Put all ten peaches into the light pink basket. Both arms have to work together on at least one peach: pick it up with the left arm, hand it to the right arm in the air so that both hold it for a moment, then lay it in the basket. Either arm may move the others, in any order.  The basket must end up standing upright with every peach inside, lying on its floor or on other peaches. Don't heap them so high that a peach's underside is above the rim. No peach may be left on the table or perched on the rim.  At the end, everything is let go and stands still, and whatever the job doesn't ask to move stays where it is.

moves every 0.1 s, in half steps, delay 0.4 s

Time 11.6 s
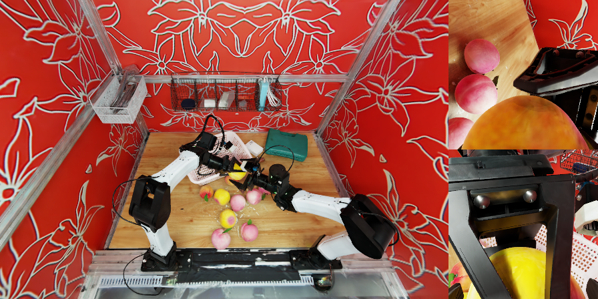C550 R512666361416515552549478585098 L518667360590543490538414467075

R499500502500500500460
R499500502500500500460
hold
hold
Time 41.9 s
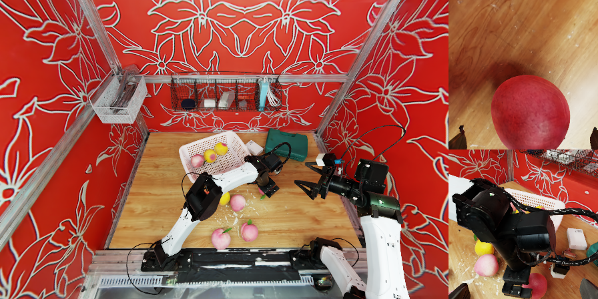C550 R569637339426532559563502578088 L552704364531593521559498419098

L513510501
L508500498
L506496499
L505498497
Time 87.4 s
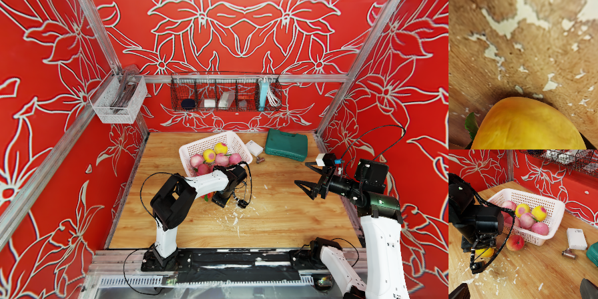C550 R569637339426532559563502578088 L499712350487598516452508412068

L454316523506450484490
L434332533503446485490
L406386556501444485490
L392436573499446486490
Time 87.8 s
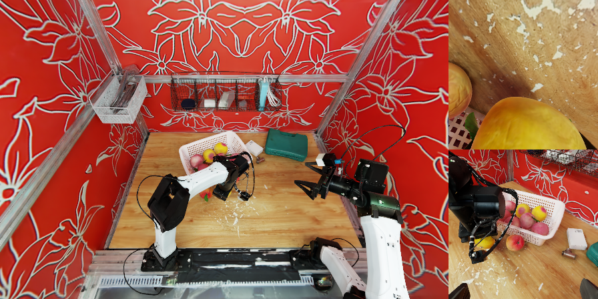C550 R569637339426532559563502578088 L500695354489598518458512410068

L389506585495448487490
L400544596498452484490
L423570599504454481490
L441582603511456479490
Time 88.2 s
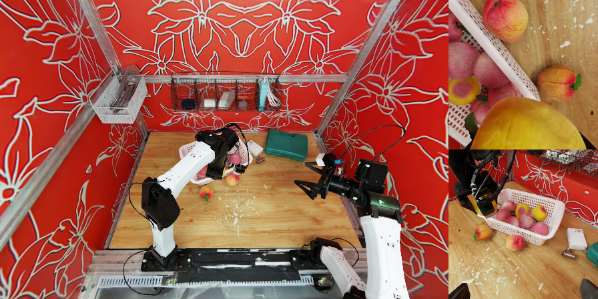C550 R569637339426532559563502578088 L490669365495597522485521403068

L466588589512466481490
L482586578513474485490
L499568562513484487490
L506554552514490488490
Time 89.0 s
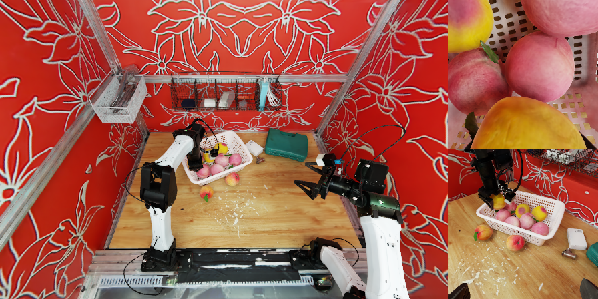C550 R569637339426532559563502578088 L464692388495598517526518405068

L512520505
L512520497
L511518493495498497490
L508520492493498498490
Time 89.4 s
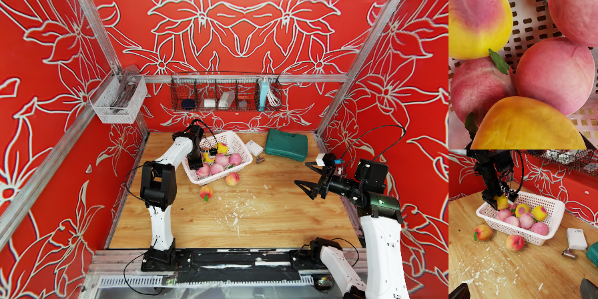C550 R569637339426532559563502578088 L463695393497597523528523407068

L508518490493500498490
L508518490493500498490
L508516490493500498490
L508516490491500498490
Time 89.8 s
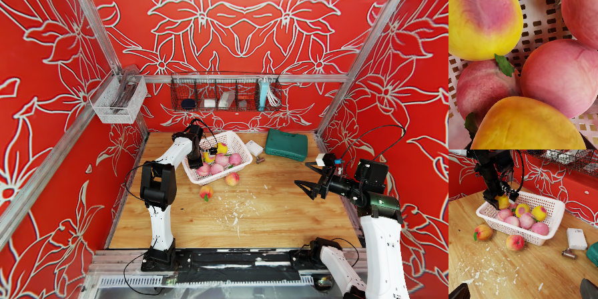C550 R569637339426532559563502578088 L463695395497597525529525408068

L507516488491502498516
L507514488491502498516
L507514488491502498514
L505498495
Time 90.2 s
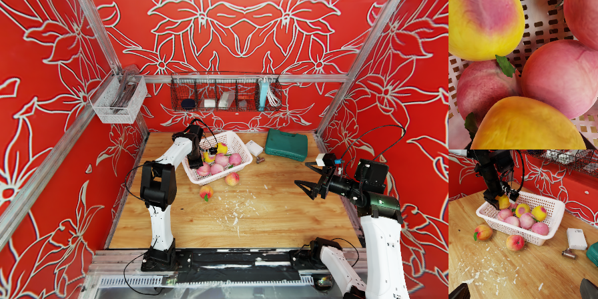C550 R569637339426532559563502578088 L463695395497597526530525408067

L504462493
L505436488
L510400475516484490500
L513366468530466480500
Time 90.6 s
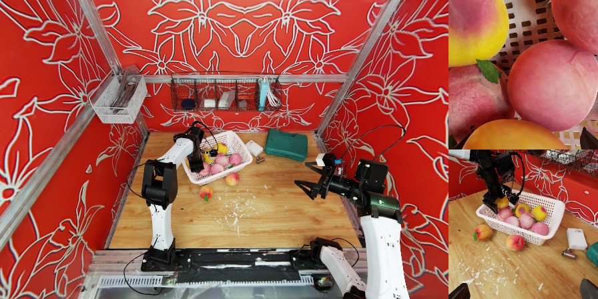C550 R569637339426532559563502578088 L464699393498598521530520407082

L519354450546446468500
L524356439554434460500
L532398426559426455500
L538432429562422452500
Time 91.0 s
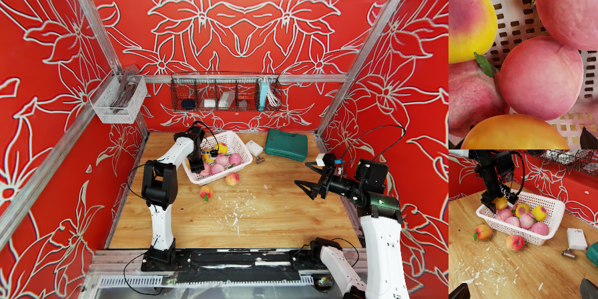C550 R569637339426532559563502578088 L465695390499598519532518407082

L536470436564416451515
L531484451568412451515
L527496467574408449508
L523500474578404446500
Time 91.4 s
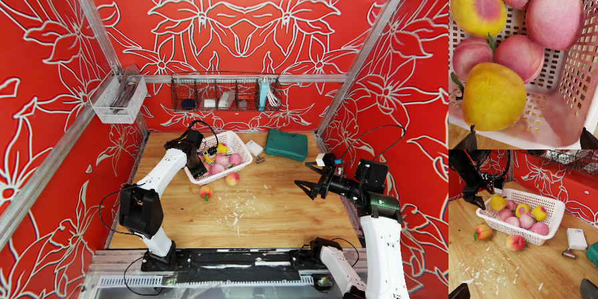C550 R569637339426532559563502578088 L469680373506593537559526424082

L519500483579404444500
L515496486580402441500
L511486495570418448500
L508480498559434457500
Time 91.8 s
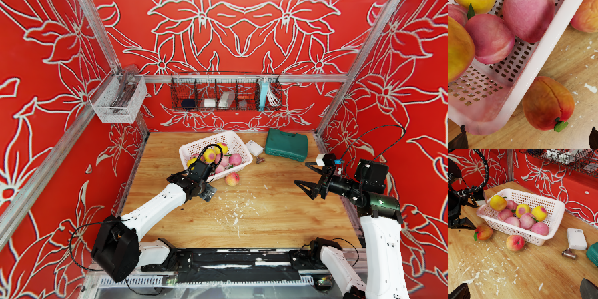C550 R569637339426532559563502578088 L475689355505583556584527452096

L497468513545452466500
L493460520537464475500
L492456525531476482500
L493460522524482488500
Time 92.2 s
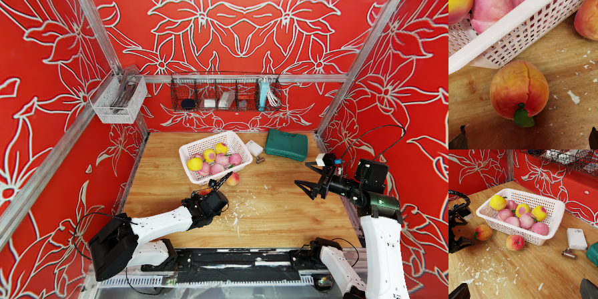C550 R569637339426532559563502578088 L480698345496567574597520487096

L495464520520488491500
L494466518519490493500
L496470515516492496500
L497476511512494497500
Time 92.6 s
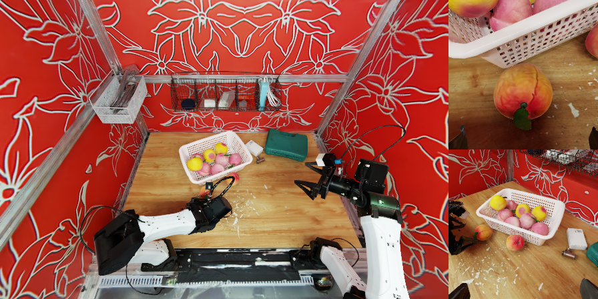C550 R569637339426532559563502578088 L479698345491560579599511502096

L498482507508496498500
L499488504
L500492502
hold
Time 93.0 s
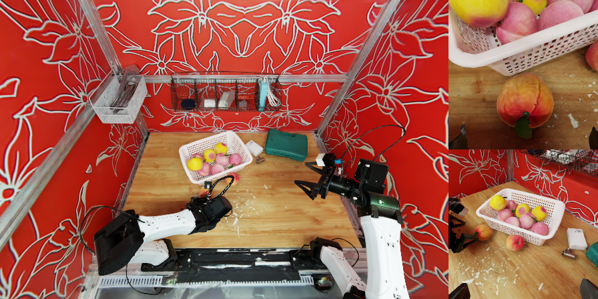C550 R569637339426532559563502578088 L479696346490556582599509506096

hold
hold
hold
L501514512
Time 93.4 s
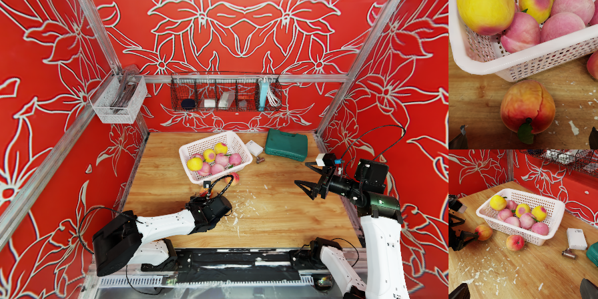C550 R569637339426532559563502578088 L479694347489553584599508508096

L500528525
L498544535
L497560538497504503500
L500564535494508501500
L507556535498510499500
L510548533497510497500
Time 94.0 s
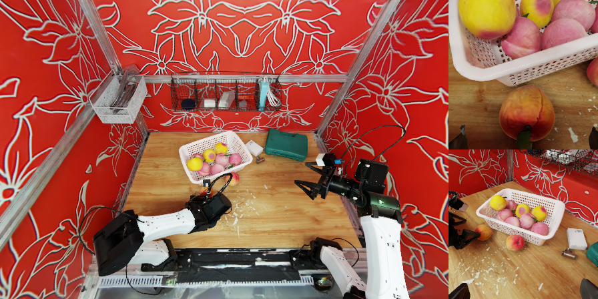C550 R569637339426532559563502578088 L478694349488552584599507510096

L511544530499510496500
L510538524499508496500
L507536519498508499500
L506532515498508499500
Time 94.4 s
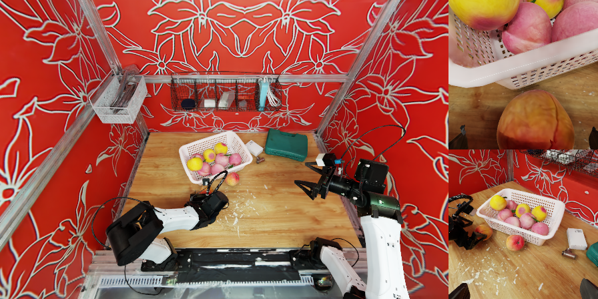C550 R569637339426532559563502578088 L476703355485553583599509512096

L503530514496508499500
L503526505496508501500
L504522501496508501500
L503520495494508501500
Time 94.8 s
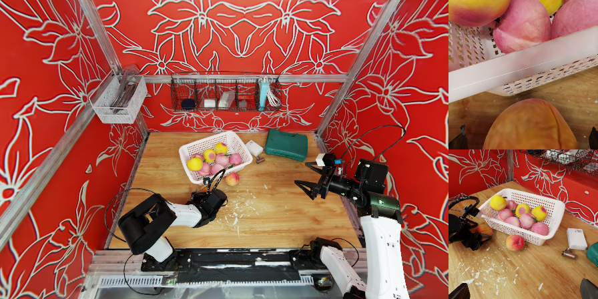C550 R569637339426532559563502578088 L476707359487552584599508511096

L501520494494506501500
L501520494492506502500
L498520492492506502500
L499518494495504503500
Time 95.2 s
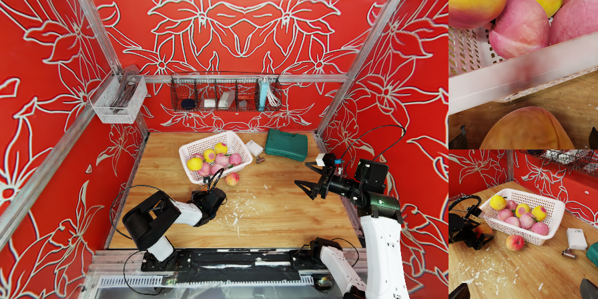C550 R569637339426532559563502578088 L477708361488552585599506510096

L499514496
L501506498
L502500500
hold
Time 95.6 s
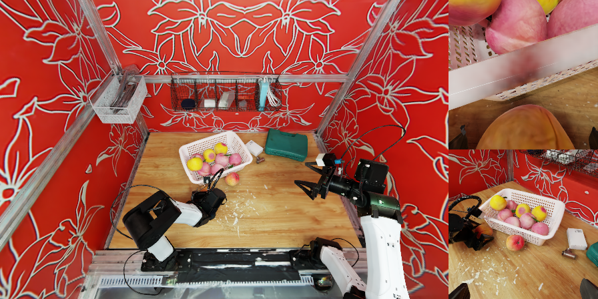C550 R569637339426532559563502578088 L477709361489553584599507509096

hold
L500498500500500500460
L500498500500500500460
L500496500500500500460
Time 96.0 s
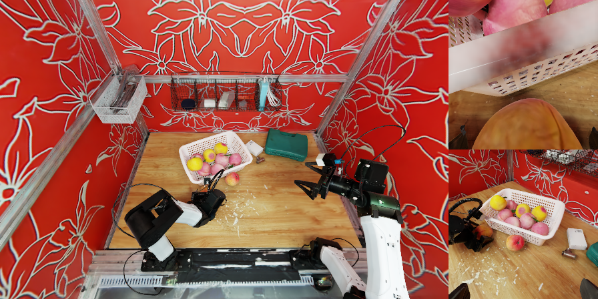C550 R569637339426532559563502578088 L477711360489554583599508508096

L500496500500500500460
L503478485500500500460
L507460469500500500460
L509432451498502499490
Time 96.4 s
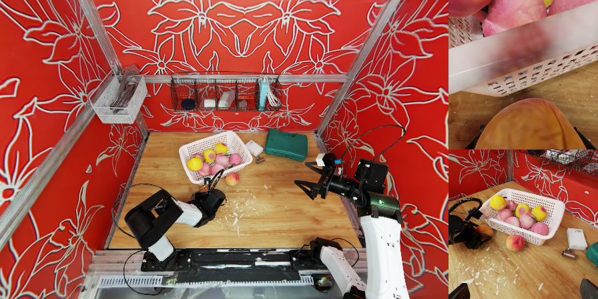C550 R569637339426532559563502578088 L477710360489554583599508508067

L510414440496502499490
L503400437486504503490
L499396438480506509490
L495386456470512513490
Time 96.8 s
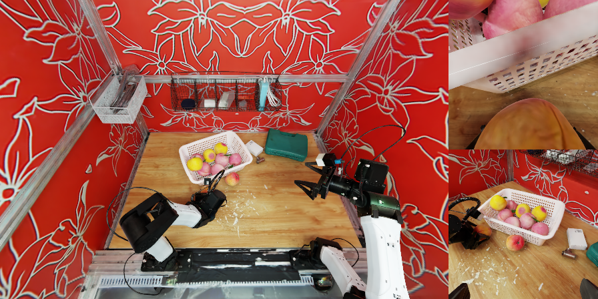C550 R569637339426532559563502578088 L478707358491555583600508505066

L495382470461518518490
L492408527455526519490
L488436577453530520490
L487486614451536520490
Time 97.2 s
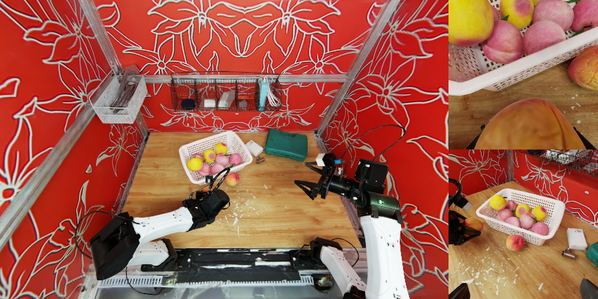C550 R569637339426532559563502578088 L483689350499557582600504498067

L502516627450546516490
L516528632453552509490
L521528637458552504490
L523540628461550501490
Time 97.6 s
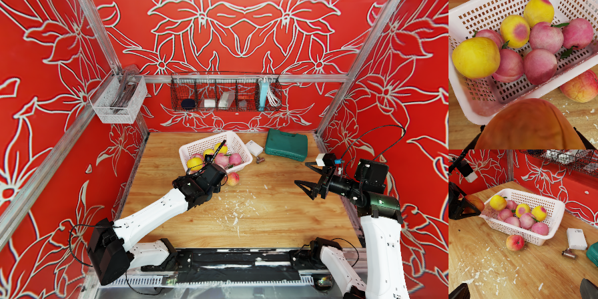C550 R569637339426532559563502578088 L482671360501569572599507492067

L520556617463548501490
L516572585469538501490
L515578560475530500490
L511570530483520498490
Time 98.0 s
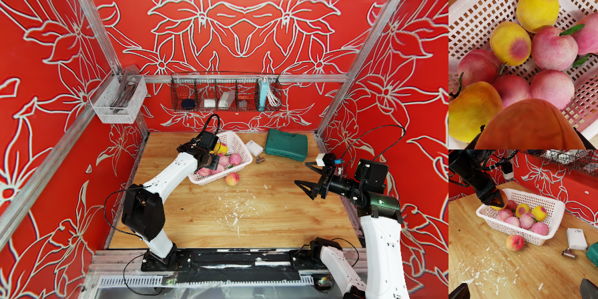C550 R569637339426532559563502578088 L481676385506585553596509474067

L511554522491514496490
L509538518499508496490
L507530521503504495490
L506524515
